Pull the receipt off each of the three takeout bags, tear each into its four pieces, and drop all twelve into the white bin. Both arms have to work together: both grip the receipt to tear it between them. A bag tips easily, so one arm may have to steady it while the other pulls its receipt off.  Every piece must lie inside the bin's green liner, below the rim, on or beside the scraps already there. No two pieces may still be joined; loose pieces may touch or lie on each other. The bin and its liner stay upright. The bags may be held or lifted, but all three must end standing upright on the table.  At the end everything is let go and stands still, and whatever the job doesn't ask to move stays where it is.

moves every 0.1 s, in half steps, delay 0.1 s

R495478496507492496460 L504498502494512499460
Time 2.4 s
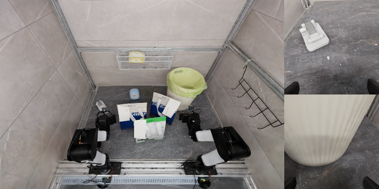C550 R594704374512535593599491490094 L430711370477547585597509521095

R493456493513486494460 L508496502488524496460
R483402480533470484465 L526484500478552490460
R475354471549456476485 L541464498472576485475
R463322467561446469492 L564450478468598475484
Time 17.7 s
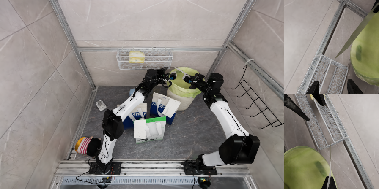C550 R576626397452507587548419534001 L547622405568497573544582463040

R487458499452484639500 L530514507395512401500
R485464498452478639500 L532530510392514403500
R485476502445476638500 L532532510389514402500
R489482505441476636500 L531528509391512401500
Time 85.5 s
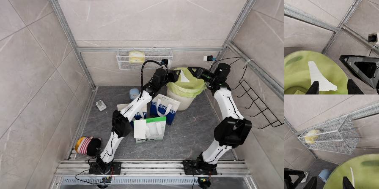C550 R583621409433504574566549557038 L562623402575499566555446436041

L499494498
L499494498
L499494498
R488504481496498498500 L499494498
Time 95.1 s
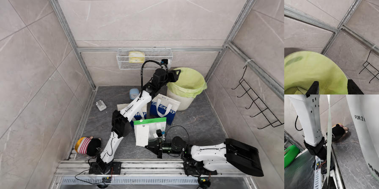C550 R506684301401511509514555582000 L562622401575498566554446436041

R517420532482490513500 L500498500502500499500
R537388543471488518500 L502498499
R568382552461496520500
R590394552452502518500 L499496498
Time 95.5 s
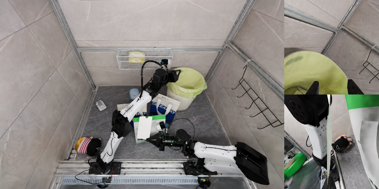C550 R510668309400499509507558581000 L562623401575498566554446436041

R608426555439514512500 L499496498
R614446565431524510500 L499496498
R616460583422536511500 L499494498
R614468596416544513500 L499492498
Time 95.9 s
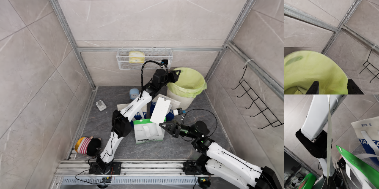C550 R529648322404487525508572569000 L562623402575498566554446436041

R610474608411548513500 L499492498
R608476616411550516500 L499494498
R604476624416546517500 L499494498
R601480630420544519500 L497494499
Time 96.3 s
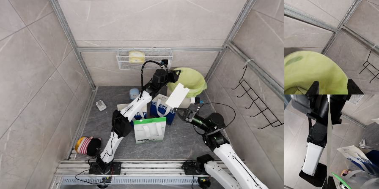C550 R549635340417490555516590541000 L562623402575498566554446436041

R591490641426536521500 L497494499
R585494643436530522500 L499494498
R572498648449522520500 L499494498
R563490649463516521500 L499494498
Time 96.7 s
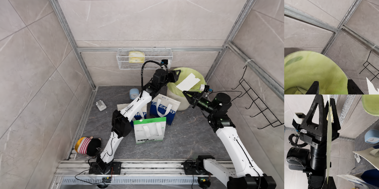C550 R565629365432503573513599509000 L562623402575498566554446436041

R544492652480506517500 L499494498
R529498652492502517500 L499494498
R511500616499498513500 L499494498
R502494582506496510500 L497494499
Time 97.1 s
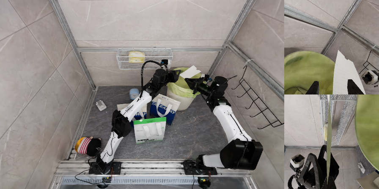C550 R573628391436506576506600498000 L562623402575498566554446436041

R500486538507498507500 L499494498
R500482514508498505500 L499496498
R499488506 L499494498
R500496504 L497496499
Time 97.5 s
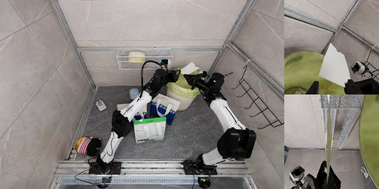C550 R573627397435502576504600501000 L562623402575498566554446436041

R500502504
R501504506
R499506506
R500506504 L501504502
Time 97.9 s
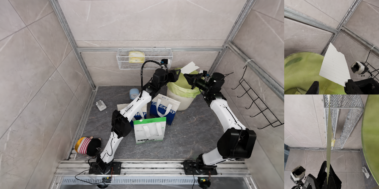C550 R573626397435501576503600502000 L562622401575497566554446436041

R500506504 L501504502
R501504502 L503506501
L503506501
L501504502
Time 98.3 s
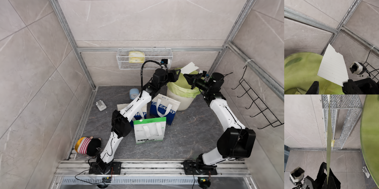C550 R573627398435501576503600501000 L562622401575497566554446436041

L501504502
L501510502479502482500
L501514502460504466500
R485498488 L501522502428506439500
R471498476 L503528501404510419500
R454498460 L504530500392510407500
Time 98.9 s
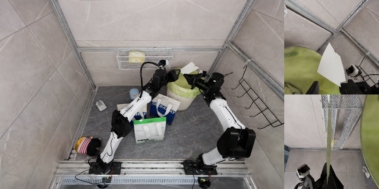C550 R572627398434501576503600501000 L562623401575497566543426448041

R442500445 L504528500390510404500
R453496447 L504518500418508426500
R472496459500508500500 L502508499444506448500
R491502478500510500500 L501498497468504468500
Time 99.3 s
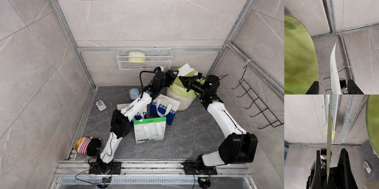C550 R563626391432501574503600502000 L562628402575498566508401488041

R500510488497508499500 L501500497481504481500
R505510492496506500500 L501504497489502490460
R505506492 L501506497492502495460
R502506492 L501506497495502496481
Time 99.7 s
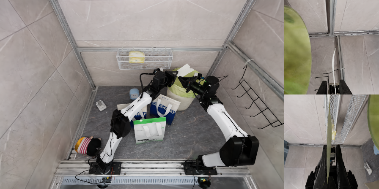C550 R562626390434501575503600501000 L562626402575496566498400497000

R504504491 L502510499494502499500
R504504491 L502508499
R503502493 L502506499
R502500496500502500540 L500506500
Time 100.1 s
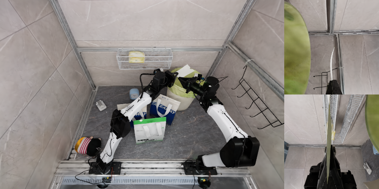C550 R562626390435501576503600501000 L563627401576497565497400498000

R499500498500500500540 L499506503
R499502498500500500528 L499502503
R497504499
R497504499
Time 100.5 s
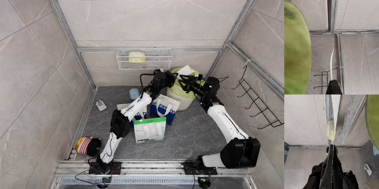C550 R563626389436501577503600501040 L563628401577497564497400499000

hold
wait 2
R511502488 L499502503
R524502478 L502506503
R548498475510492482500 L500506504
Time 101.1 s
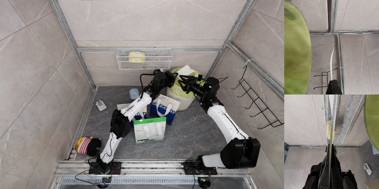C550 R563627389436501577503600501040 L563628401576497565497400499000

R565488476523486465500 L500506504
R580486492542474436500 L502506503
R581480501560464415500 L502506503
R574480513575456408500 L499506506500504500500
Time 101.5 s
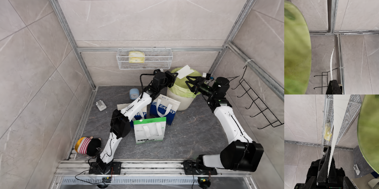C550 R575625387434504575520597512040 L563628401576497565497400499000

R566500515577450409500 L494506506500508500500
R539516509559456432500 L474504511500534496500
R520516502544464453500 L454504513499560491500
R501518490525474475500 L440506507498572489500
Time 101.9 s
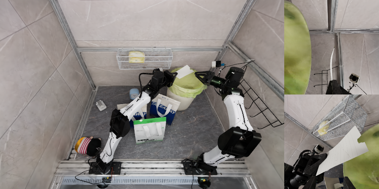C550 R588621391424510565552570550040 L559627403582496557496400500000

R497510492515482486500 L442512494498578489500
R500508496507488493500 L481520477497562492500
R501506502503492498500 L513528468496546498500
R503506505 L535532469496532500500
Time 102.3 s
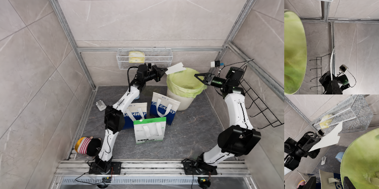C550 R587622389421510561552563557040 L546624407592491538490401501000

R504506507 L531530478497522502500
R504506507 L524528490498514501500
R504504502 L519530497498508501500
L517528501496506500500
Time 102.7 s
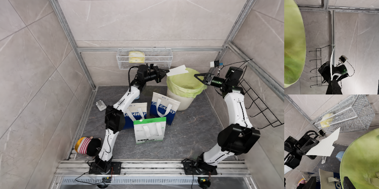C550 R587622390420510559551563559040 L549625403595491529490401502000

L513522501
L506512501
hold
L498494501
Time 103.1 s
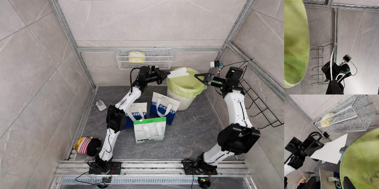C550 R587622390420510559551563559040 L551628403596492527490401505000

L498496501
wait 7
R496500505481504512500
R492502510464506525500
R487504517434510546500
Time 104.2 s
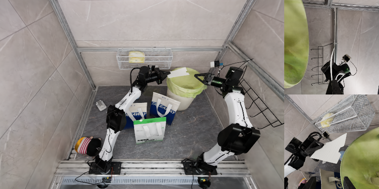C550 R587622390420510559549566557040 L551628403596492527490401505000

R484508524412512560500
R476510529402512566500
R472512531400512570500
R461514536423510553500
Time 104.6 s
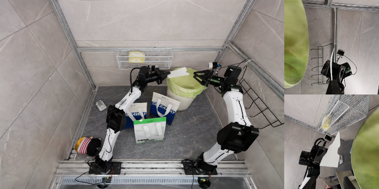C550 R584622393420511558526595519040 L551628403596492527490401505000

R451512542447508536500
R449508546472506520500
R452504544488506510500
R474500533498508504500
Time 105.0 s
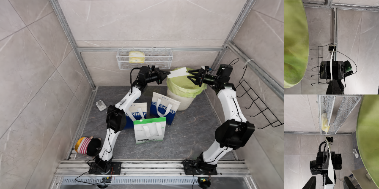C550 R576625398418512556512599496040 L551628403596492527490401504000

R489496524501506502500
R498492515504506500460
R499494513504504500460
R497496511504504500481
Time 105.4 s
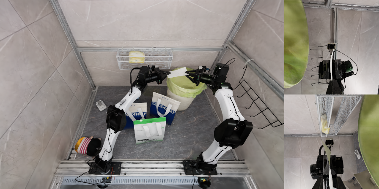C550 R575625399419512558511599495010 L551628403596492527490401505000

R497498511
R496500509
R497500507
R498500504
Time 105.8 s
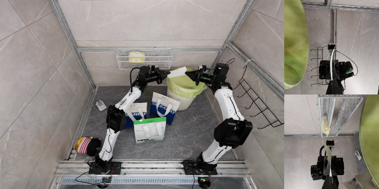C550 R575624400420512558511599495000 L551628404596491528490401504000

hold
hold
L502502496
L502502496
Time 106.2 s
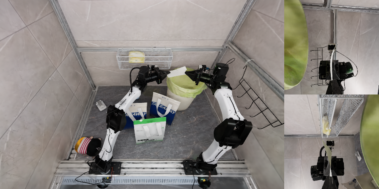C550 R575624400420511559511599496000 L550628404595491528490401504000

R500504500 L502502496
L502502496
R501504502 L502504496
L502502496
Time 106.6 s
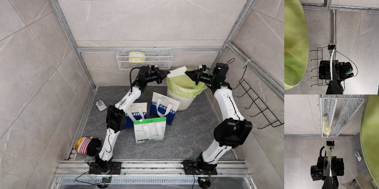C550 R574624400420511559511599497000 L550628404595491529489401504000

L502502496
L502502496
L502502496
L502502496
L502502496501502502534
L502502496501502502534
L502502499500500500522
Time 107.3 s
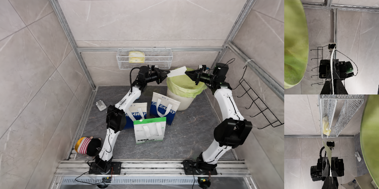C550 R575624401421511560512599497000 L551628403596492527490401505022

R498502497 L497498507
R497502495 L493498511502494499500
R497502495 L493498511502494499500
R501498497500512500500 L494498509502494499500
R503492501504528500500 L495498508
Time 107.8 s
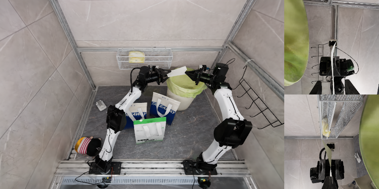C550 R575625401421512560512599496000 L552628402596492525490401505033

R501486490506548499500 L495498508
R500462477515562498500 L496498505
R504440469521568496500
R513438475523568495500
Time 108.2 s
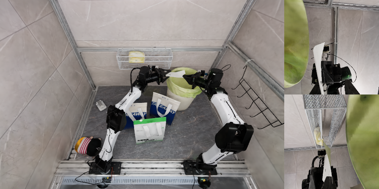C550 R573631400434516574512599489000 L551629403596492527490401505033

R518450487519568497500 L499494498
R522466493515570498500 L499494498
R518472496513568499500 L499494498
R518468491515566498500 L499496498
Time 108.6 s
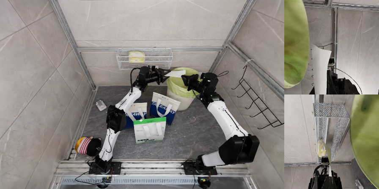C550 R569629397457514589514599491000 L551629403596492527490401505033

R520462490516566499500 L499496498
R520464490516566499500 L499496498
R516466492517566501500 L499496498
R514470491515566502500 L501496497
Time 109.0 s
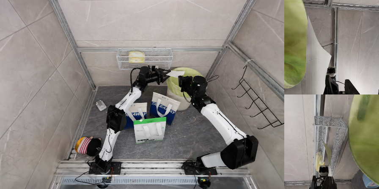C550 R564629396484511598515598491000 L551629403596492527490401504033

R508474495515566502500 L501496497
R504482500513566501500 L499496498
R501482502510566501500 L499496498
R499470498513566501500 L499496498
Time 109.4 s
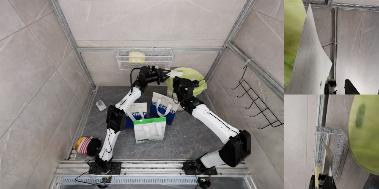C550 R559630396506508600516598491000 L551629403596492527490401504033

R493468500513552501500 L501496497
R489476502510540501500
R504476500507528500500 L499496498
R515472498507518500500 L499496498
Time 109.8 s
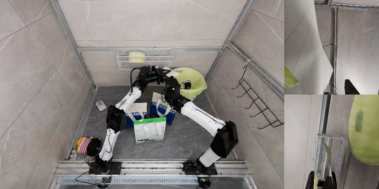C550 R553631398526505597515598491000 L551629403596492527490401504033

R520470494506512501500 L499496498500500500466
R516470495506508501500 L501498497500500500466
R514478496502508499500 L499494498502500499486
R514490496498508497500 L499492498
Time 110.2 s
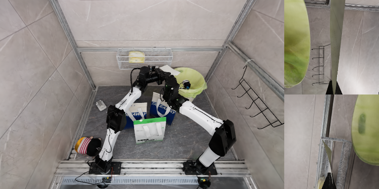C550 R553628398529502596513599494000 L551629403596493527491401505000

R514490496498506497500 L499492498
R514492496499506498500 L499494498
R516494492499496498500 L497496499
R520492490497488499500 L497496499
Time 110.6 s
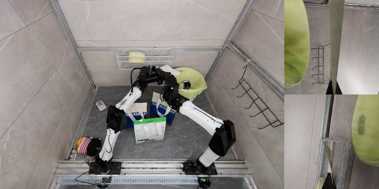C550 R553628397530502595514599493000 L552629403596492527491401504000

R526492481496476500500 L498496501
R534492472497468502500 L498496501
R538486455497464502500 L495498503
R538480443498464504500 L488498510
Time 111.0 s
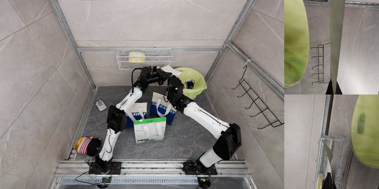C550 R558627394519505598515598492000 L554629401597492524491401504000

R538464467498462482500 L494494499503488508500
R527458495501454460500 L516496476504484518500
R523476544501438426500 L530502465504490518500
R520490573502426405500 L535516469501496516500
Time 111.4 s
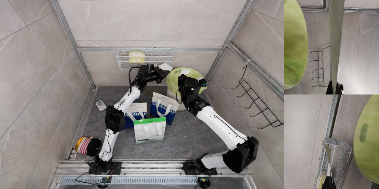C550 R569621392511503599526596494000 L550624402595493532492400500000

R520494577510414392500 L532536483496500512500
R511504574516404386500 L528552499490500511500
R493514549517408399500 L526552500490502511500
R480512529521414413500 L525550498492502510500
